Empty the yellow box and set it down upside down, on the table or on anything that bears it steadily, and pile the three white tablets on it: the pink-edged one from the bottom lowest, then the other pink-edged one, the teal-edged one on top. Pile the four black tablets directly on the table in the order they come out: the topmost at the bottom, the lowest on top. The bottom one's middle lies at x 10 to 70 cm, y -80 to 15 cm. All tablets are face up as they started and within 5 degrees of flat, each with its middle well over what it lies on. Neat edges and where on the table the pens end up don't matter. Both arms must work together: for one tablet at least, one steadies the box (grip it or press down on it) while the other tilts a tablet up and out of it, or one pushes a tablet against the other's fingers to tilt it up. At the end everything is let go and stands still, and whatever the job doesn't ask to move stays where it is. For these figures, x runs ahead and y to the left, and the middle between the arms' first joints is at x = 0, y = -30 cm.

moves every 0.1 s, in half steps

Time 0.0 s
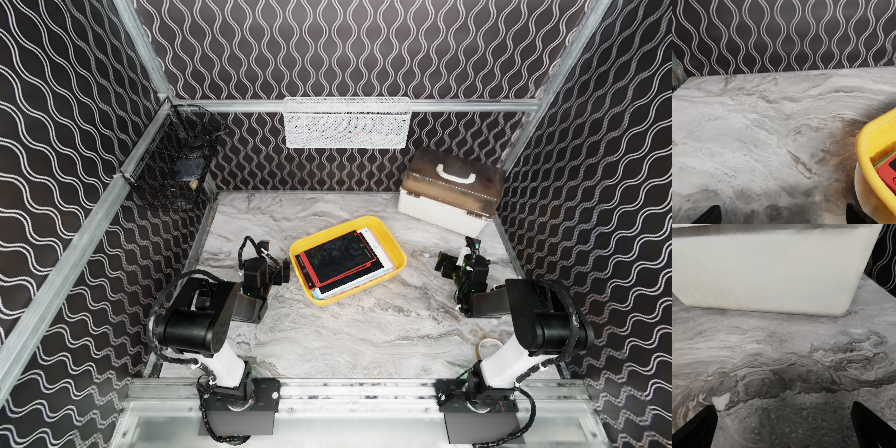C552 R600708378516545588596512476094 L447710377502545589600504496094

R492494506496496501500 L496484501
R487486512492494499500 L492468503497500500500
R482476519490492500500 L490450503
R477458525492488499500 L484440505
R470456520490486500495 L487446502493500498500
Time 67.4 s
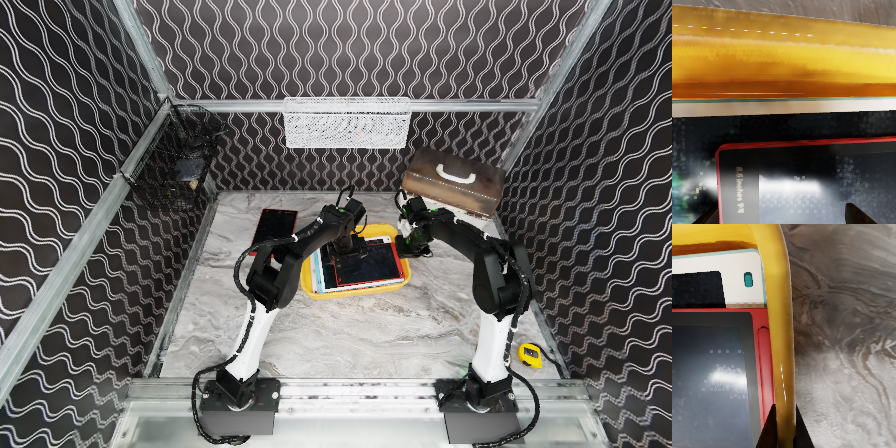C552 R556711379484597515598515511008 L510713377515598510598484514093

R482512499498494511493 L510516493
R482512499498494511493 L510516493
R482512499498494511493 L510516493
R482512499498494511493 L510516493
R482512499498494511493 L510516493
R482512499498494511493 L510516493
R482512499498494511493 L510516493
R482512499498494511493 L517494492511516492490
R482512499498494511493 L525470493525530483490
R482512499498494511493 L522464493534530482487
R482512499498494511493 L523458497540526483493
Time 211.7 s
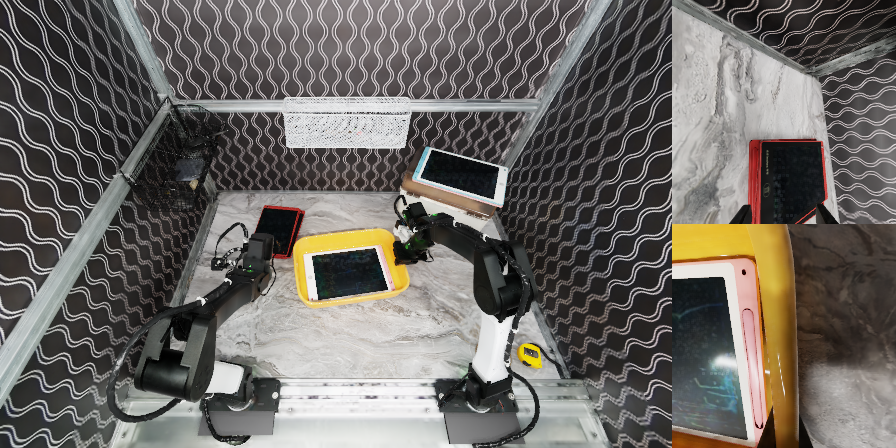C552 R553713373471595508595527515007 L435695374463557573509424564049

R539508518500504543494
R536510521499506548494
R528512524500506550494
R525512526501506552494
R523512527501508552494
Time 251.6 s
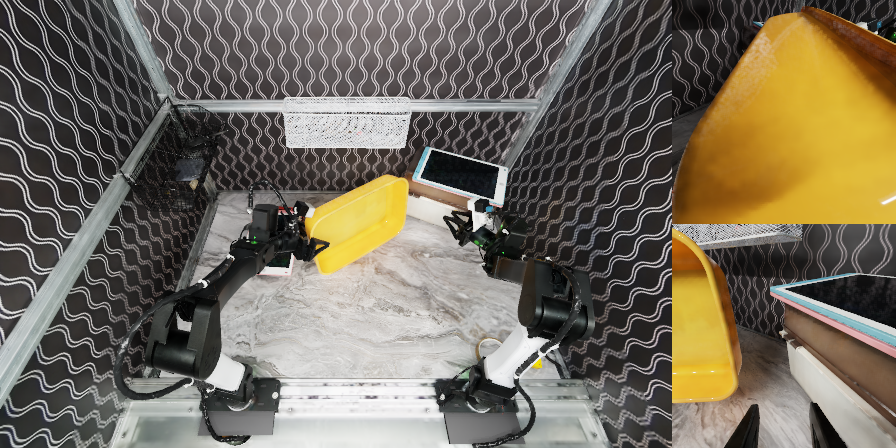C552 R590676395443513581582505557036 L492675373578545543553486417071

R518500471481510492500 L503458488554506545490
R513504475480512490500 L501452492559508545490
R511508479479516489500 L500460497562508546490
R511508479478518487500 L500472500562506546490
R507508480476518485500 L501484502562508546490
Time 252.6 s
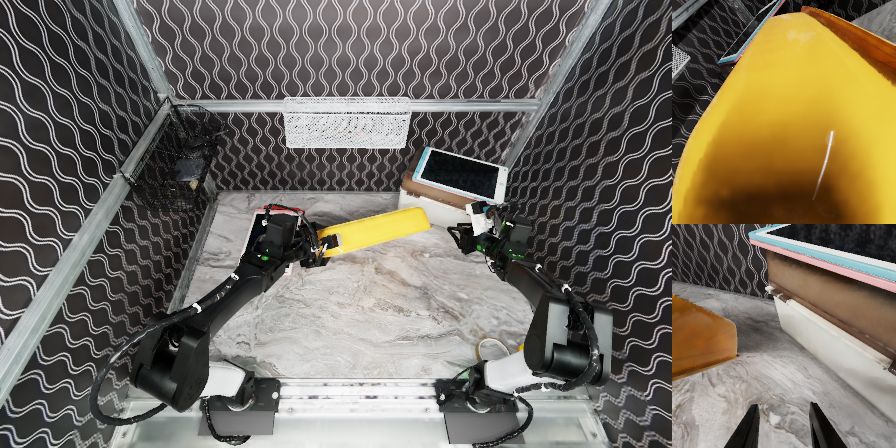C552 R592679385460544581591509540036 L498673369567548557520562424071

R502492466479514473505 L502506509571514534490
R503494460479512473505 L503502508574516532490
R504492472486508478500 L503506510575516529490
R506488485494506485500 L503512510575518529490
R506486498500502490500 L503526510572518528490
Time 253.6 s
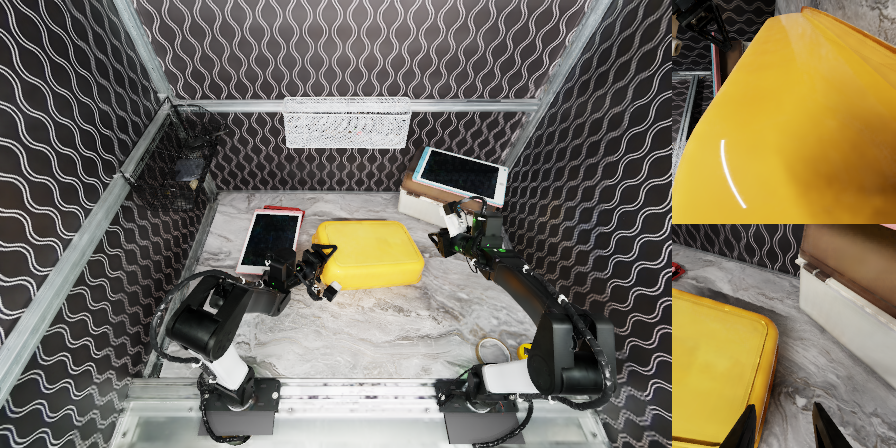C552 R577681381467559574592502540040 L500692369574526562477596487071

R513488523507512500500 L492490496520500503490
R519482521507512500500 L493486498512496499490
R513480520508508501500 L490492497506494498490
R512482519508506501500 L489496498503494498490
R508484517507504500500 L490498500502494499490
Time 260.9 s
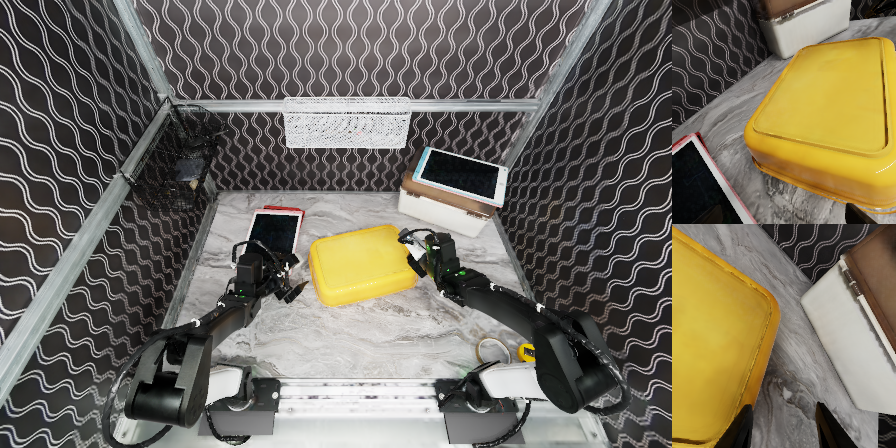C552 R566690375496557582568441544045 L472698360557551564565521426093

R573342573579492422500 L466516495402402424500
R559338578578492438500 L466516491405398424500
R552336579580492447500 L464516489408394424500
R545344576578494454500 L463514488413390425500
R542352569574494459500 L462514486417386427500
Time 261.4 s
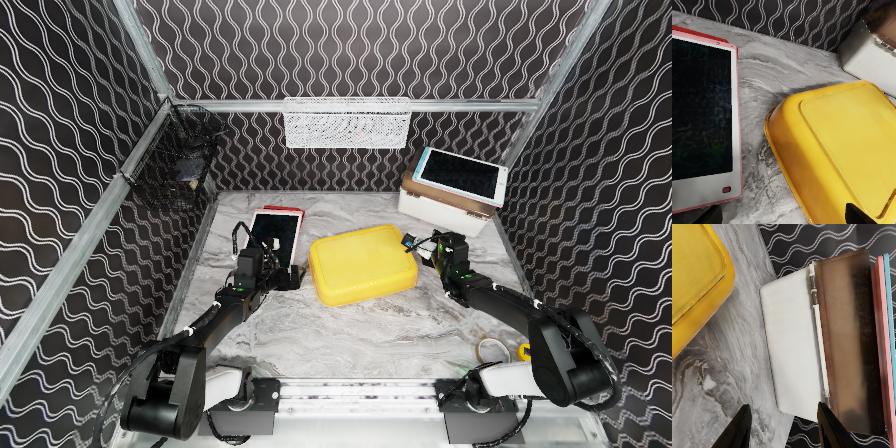C552 R577686382507542591532413538047 L467699360545562564588456481093

R540352563574496462500 L458514484424382430500
R540346560575496460500 L455514484430378430500
R540344553575496460500 L451512482436376433500
R542344546576496458500 L450510483442372436500
R529346535569498472500 L443512488454368439493
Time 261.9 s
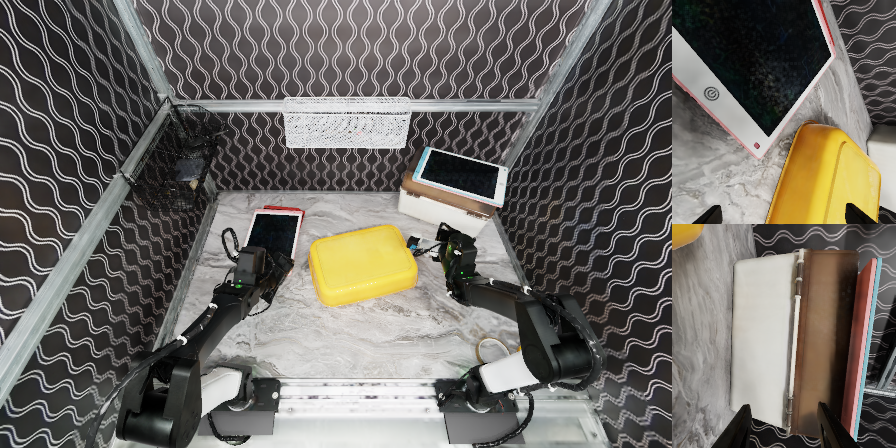C552 R585684387511528595504404528047 L461699357529572563548432556092

R517350530564498484500 L438516494465364444493
R507354522559498495500 L432524504486376458489
R506362521556500501500 L430526510502390473493
R509368518554502505500 L435528514516416491491
R509372518552502506500 L441530515521436504494
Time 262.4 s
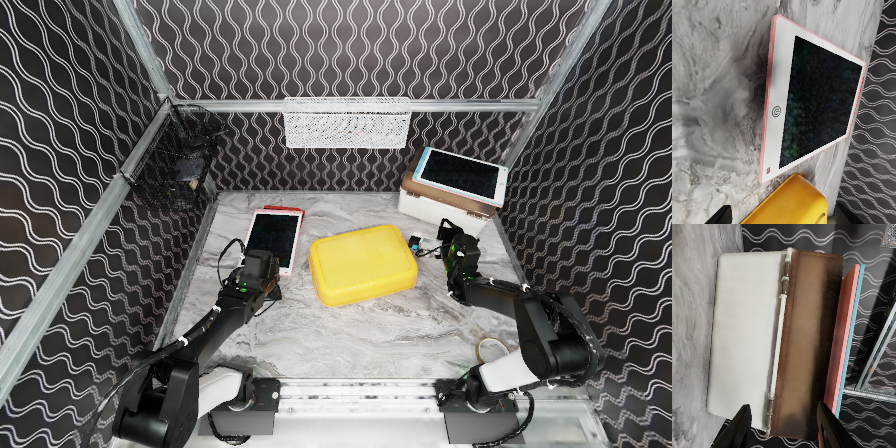C552 R586680389510521597497402521047 L453702358504571570491431571077

R508378517549502505500 L448524517524456515491
R505388514545502506500 L453518518527470522494
R501398512540500507500 L457510513528476527492
R502412509535500506500 L459508509526480528495
R501428504529500505500 L461504505525482529493
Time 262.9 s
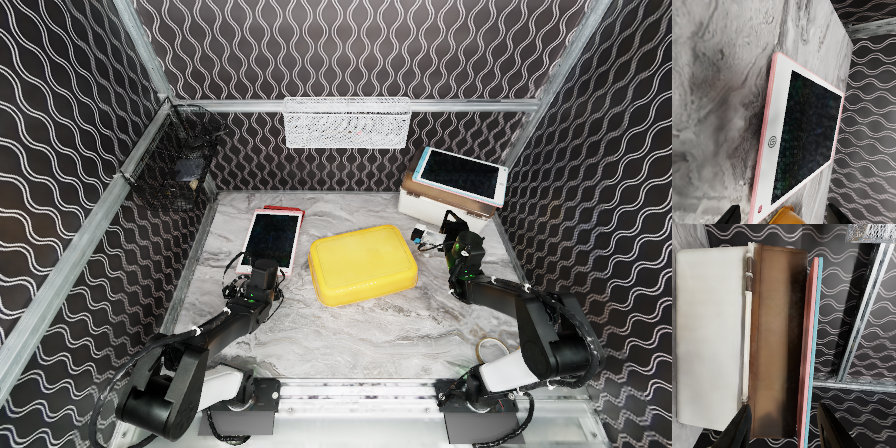C552 R586671391511509599498400509047 L448705361487560579489420559064

R500446503522500503500 L458504501525484529495
R498464501515500504500 L459504496523484530493
R500478500510500503500 L460502493522484529495
R499488498 L463500491521484527493
R499494498 L463498491522482526495
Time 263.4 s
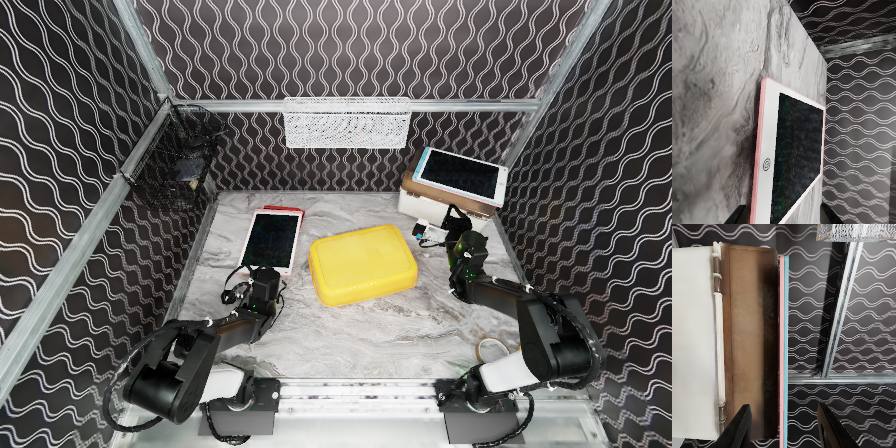C552 R587665391511501599499400501047 L444707361476548585497413549054

L466504488518484524495
R500504500 L467508490516484521500
R500506500 L471512492512486516500
R500506500 L476516495510488513500
R500506500 L479524496507492510500
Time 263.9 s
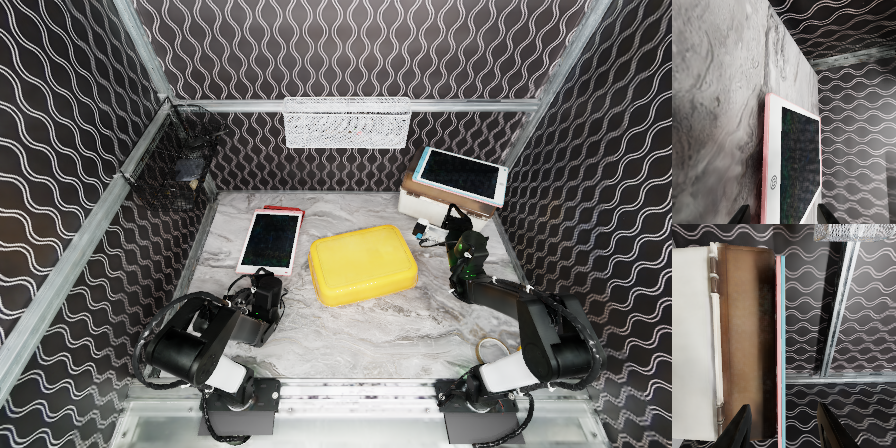C552 R587665391511500599500400500047 L441710361469540586502410543051

R500506500 L481530494506492508500
R500506500 L483520490505494506500
R500506500 L486504491505494506500
R500506500 L486492491506494505500
R500506500 L484498489502494506500
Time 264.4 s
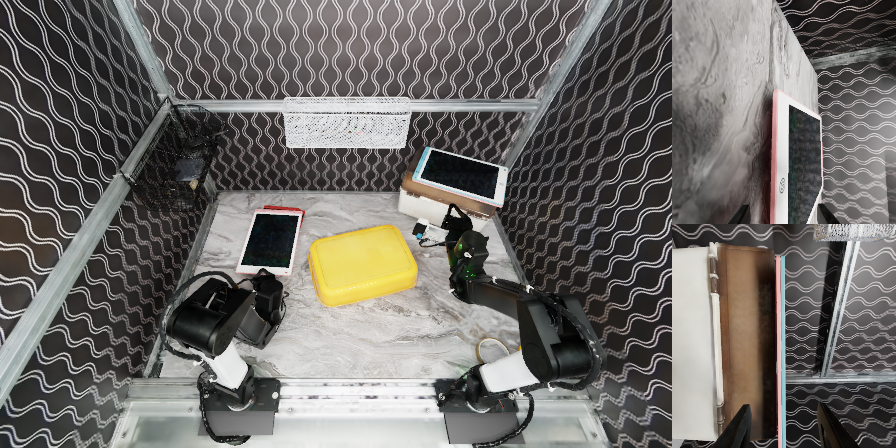C552 R587665391511500599500400500047 L442713362469538587501408540051

R500506500 L484504485499494508500
R500506500 L482508483496494508500
R500504500 L484508485496494508500
R500504500 L490508490496496505500
R500506500 L494506495
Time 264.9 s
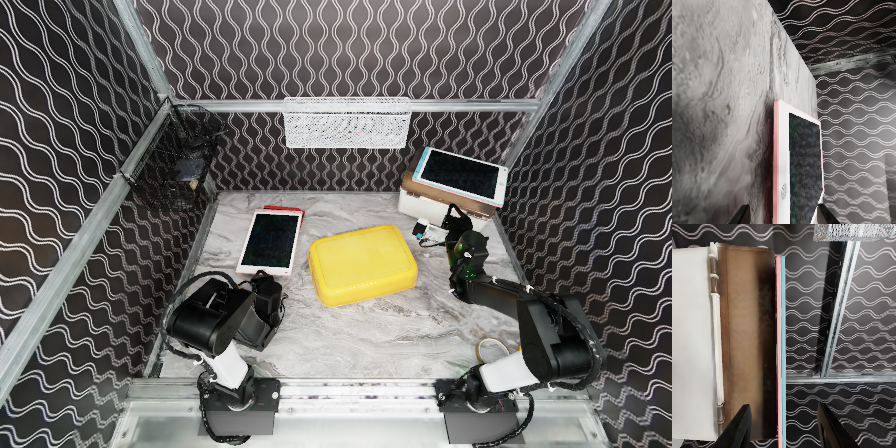C552 R587665391511500599500400500047 L440713360466537586503409540051

R500504500 L498504497
R500504500
hold
hold
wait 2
L503508523507500500500
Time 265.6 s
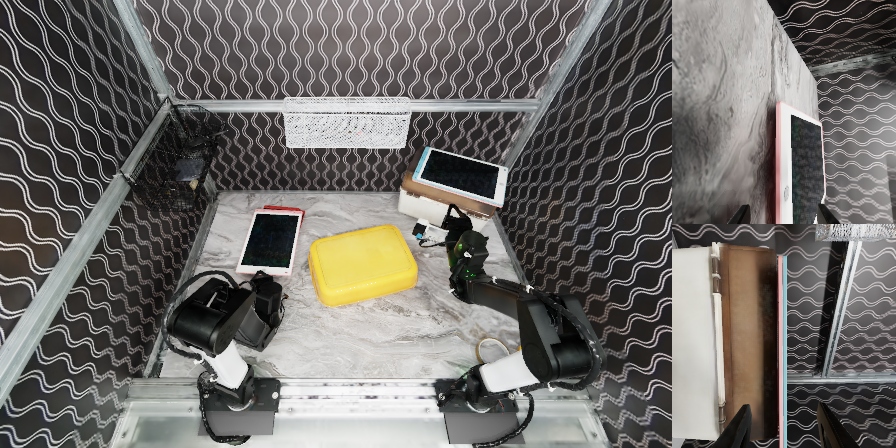C552 R587665391511501599500400501047 L439714360465537586504409541051

L504516545516500498500
L506510568519500498500
L508488584522502496500
L510490580512504496500
L512494576506506498500
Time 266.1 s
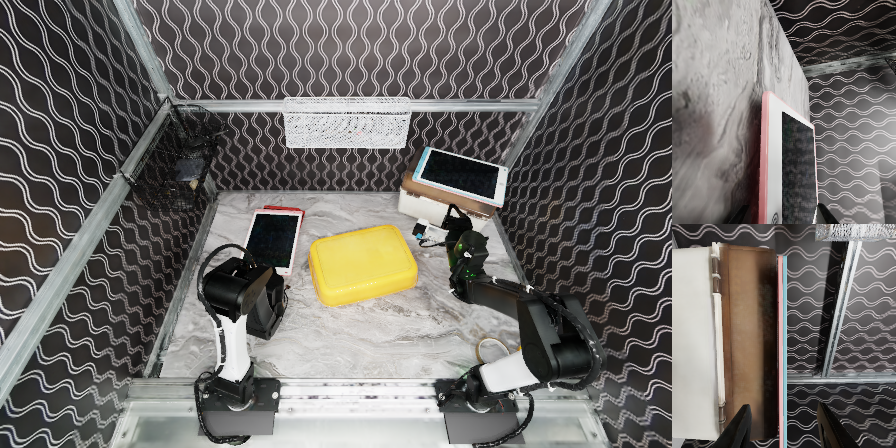C552 R587665391511501599500400501047 L439715372463529588502405532050

L511496554504506499500
L509504528500506500500
L506504511497506500500
L505494506
L505478506502504499486
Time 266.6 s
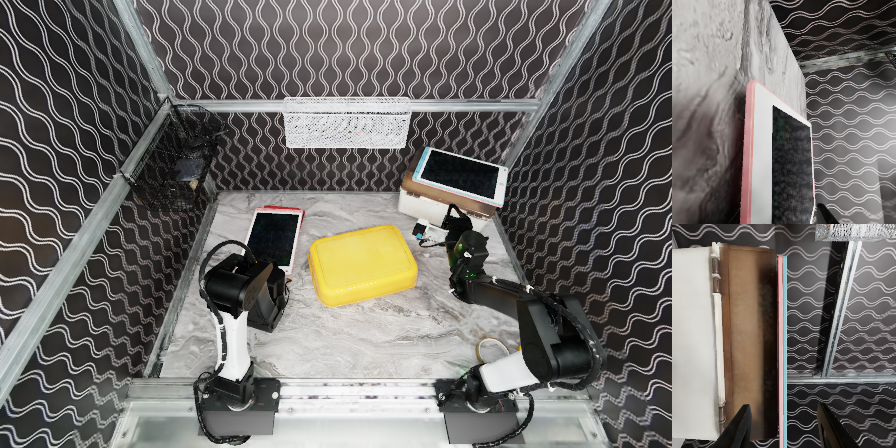C552 R587665391511501599500400501047 L440715376464528589503405532047

L503460508503504498486
L505444506506504498476
L505434506510504497483
L504438502510504497471
L503446500512504499479
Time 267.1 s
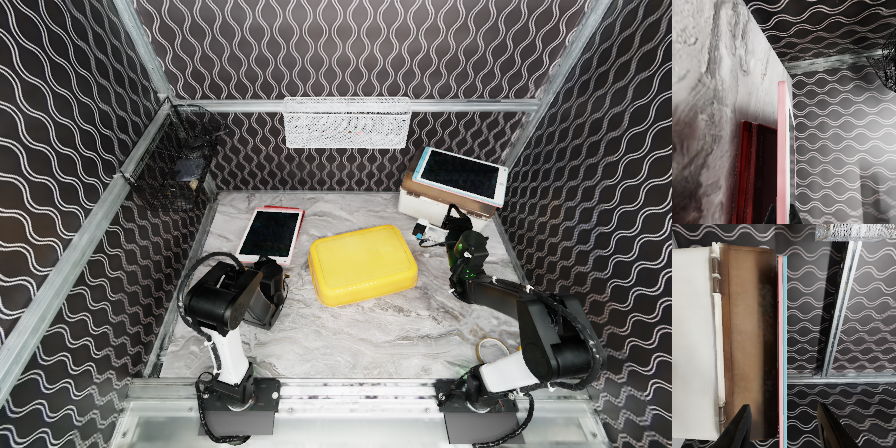C552 R587665391511501599500400501047 L440704377465523591502403525006

L503464500507504500493
L502498496497504502495
L503492498504502499495
L504484495510502500495
L502466489519502498495
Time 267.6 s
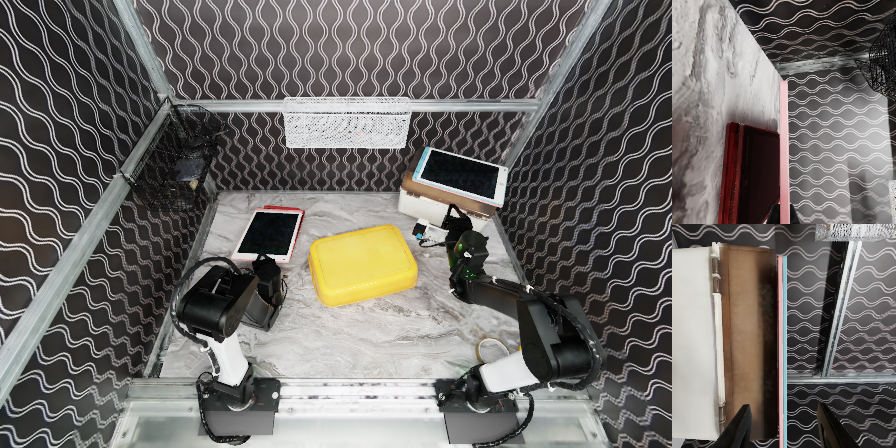C552 R587665391511501599500400501047 L440702376465521591503403524005

L502448486526502498495
L501446494525502496495
L504446502524500495495
L506446511524500495495
L506448511522500493495
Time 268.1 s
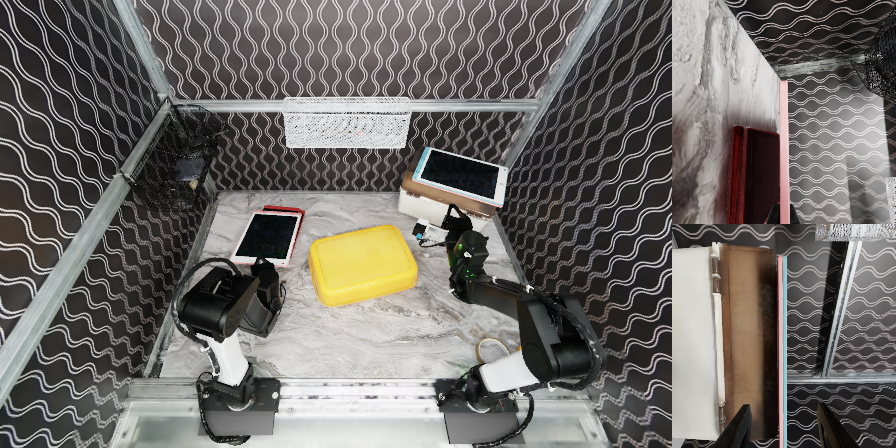C552 R587665391511501599500400501047 L439702373465520591504403523005

L506448511522500493495
L506448511522500493495
L506450511522500493495
L503456510520500493495
L502468509514500495495
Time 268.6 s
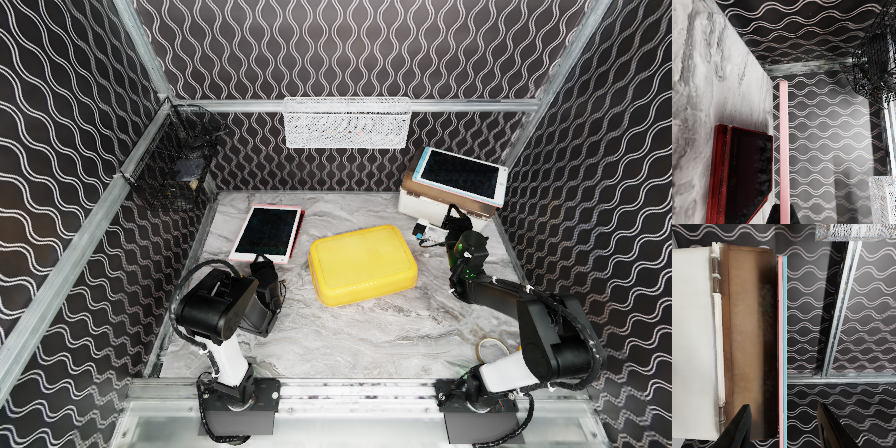C552 R587665391511501599500400501047 L440697374465514593503401516005

L502482506508500497495
L502490506
L501498504
L501500504
hold
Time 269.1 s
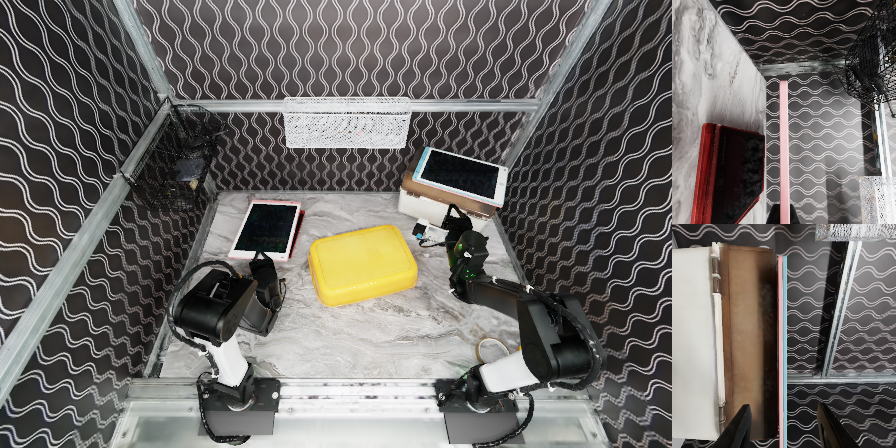C552 R587665391511501599500400501047 L440695374465511593502401513005

hold
L501504502
L503504500
L502504499
L502504499
L500506500
L500504500
L501478494500500500495
L503452490503502500495
L518420487504510499495
L531406484504518499495
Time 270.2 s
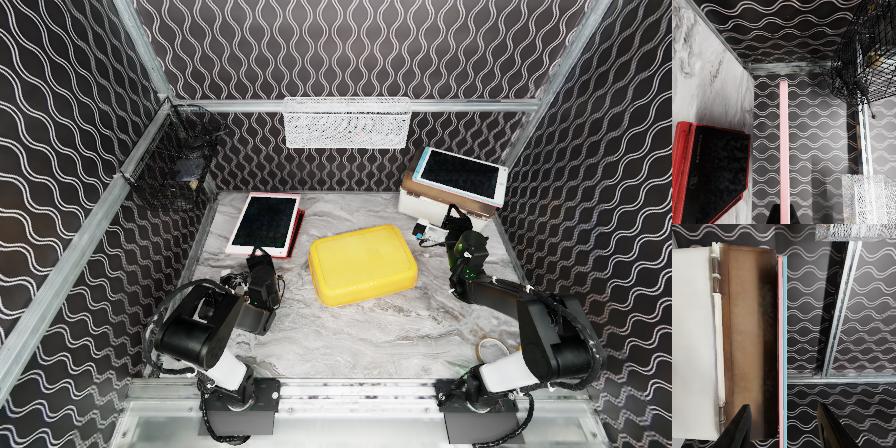C552 R587665391511501599500400501047 L441684373466507594500400507005

L554438489497532502495
L570474497488544507495
L582510503481552512495
L589524505481556512495
L594514504487558510495
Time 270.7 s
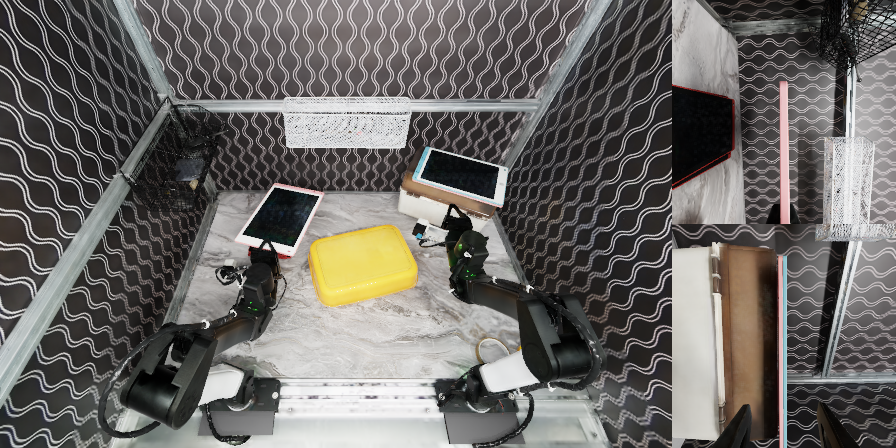C552 R587665391511501599500400501047 L452677372490509599502400509005

L595500503493560508495
L597490502498560507495
L597482502501560504495
L596482500502560503495
L596486498504560502495
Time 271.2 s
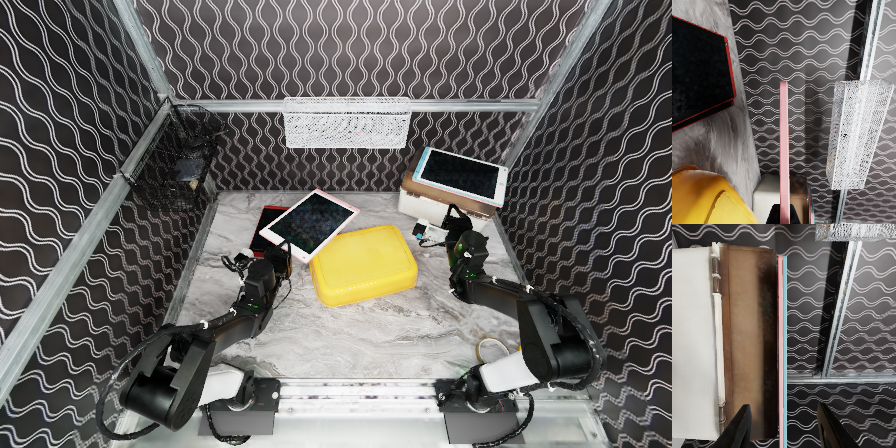C552 R587665391511501599500400501047 L467678372523513597506401511005

L595494496502560503495
L596500495502560503495
L595498493507560502495
L596496490508560501495
L590494490510558500495
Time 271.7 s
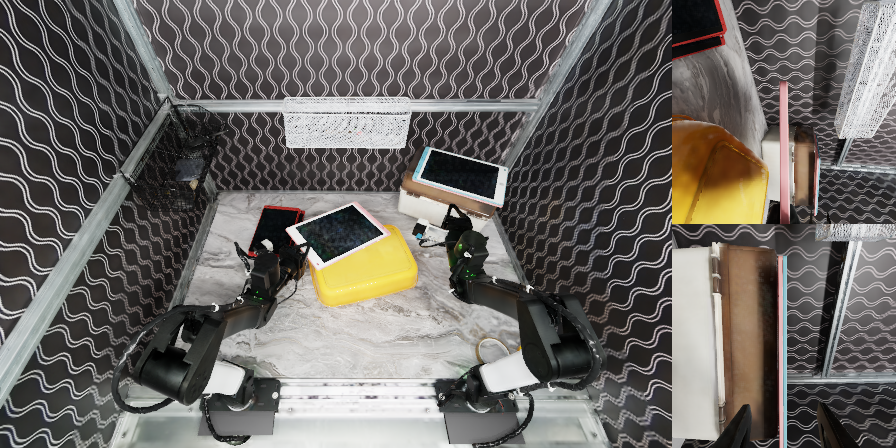C552 R587665391511501599500400501047 L483682372552517583511401513005

L584490489513554500495
L570484490514546499495
L556490491514538499495
L543498490513530500495
L535502493511524502495
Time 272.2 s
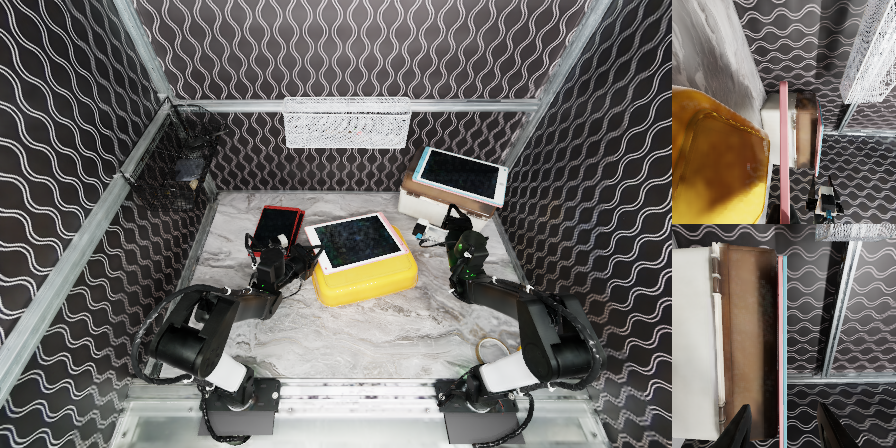C552 R587665391511501599500400501047 L492684371569516570513401511005

L529502495510518503495
L528498497511516502495
L523498497511516502495
L523500497511516502495
L523504497510514503495
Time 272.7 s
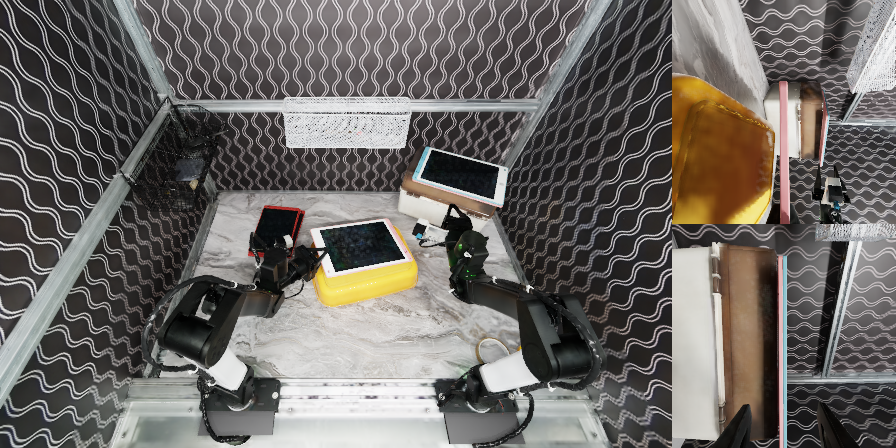C552 R587665391511501599500400501047 L495687370573517566514402510005

L519498498510512503495
L516494498510510500495
L512490499510508500495
L512490499510508500495
L510492500508508501495
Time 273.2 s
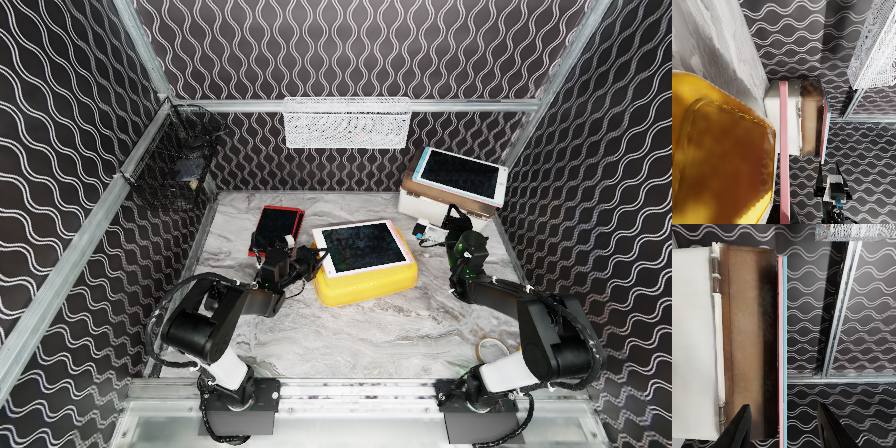C552 R587665391511501599500400501047 L496687370574517565515401508005

L510494500508508501495
L509494498506506501495
L506496498
L502498499
L502498499
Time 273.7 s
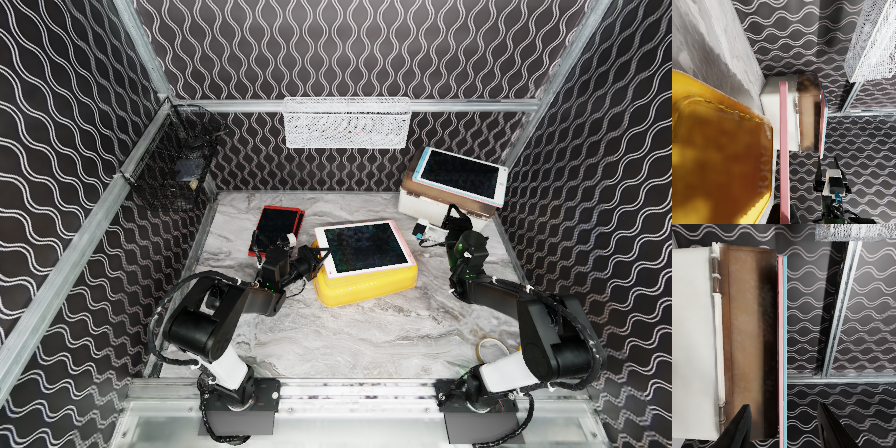C552 R587665391511501599500400501047 L498687370576515563516401505005

hold
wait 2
R515500536 L501514502
R533500573 L503528500498502501495
R532494569 L503540500
R516482541 L502542499
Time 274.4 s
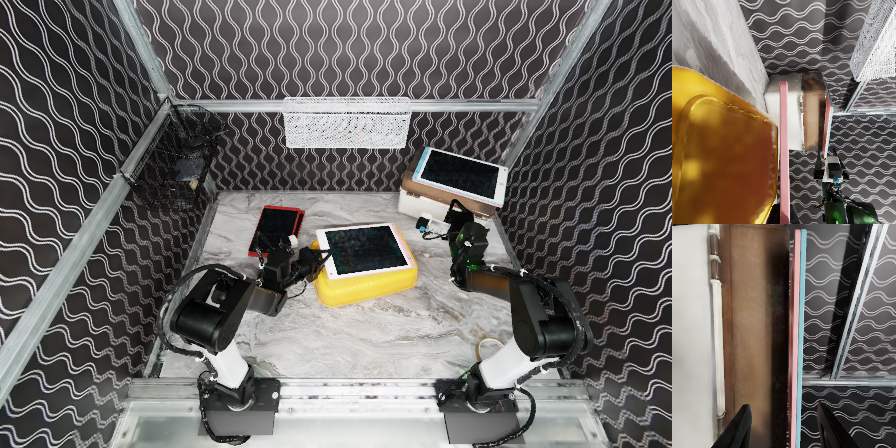C552 R592669399513504599500400504047 L498691370577516562516402506005

R496476511506496501500 L500528497497500512515
R490476507506496501500 L499514496497500525515
R493476508 L497518492492500536527
R495476506 L491528492487498542515
R495478506 L482552489481496547513
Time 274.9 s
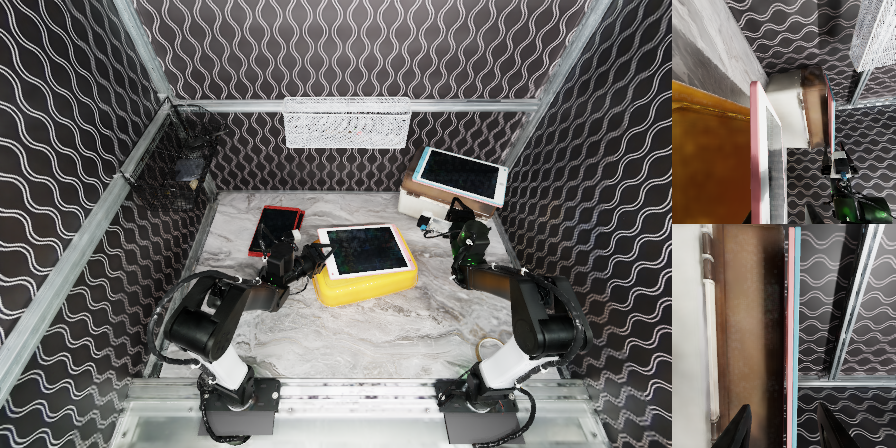C552 R592667400512502599500400503047 L500688371576521561527404500034

R497486502 L472574486473494551506
R497492500 L461578482471492555500
R497496500 L454572479473492553500
R497496500 L437560473476494551506
R497496500 L422556466477494545506
